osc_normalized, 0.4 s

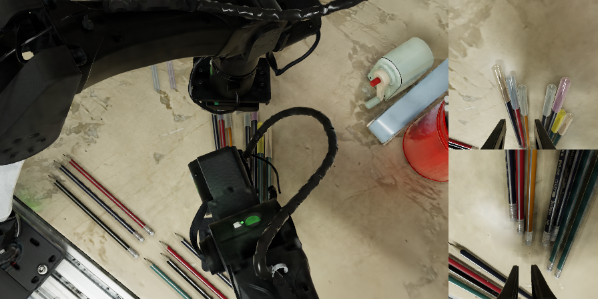R 195 22 34, 3 5 -100, 69 -73 -2, 15. L 339 151 44, -14 -3 -99, 60 -80 -6, 29. Camera 150 14 756, 19 14 -97, 61 -79 0

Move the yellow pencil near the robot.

[0.012, 0.012, -0.068, -0.002, -0.005, 0.010, 0.68, 0.003, -0.002, -0.071, 0.000, -0.001, 0.007, 0.34]
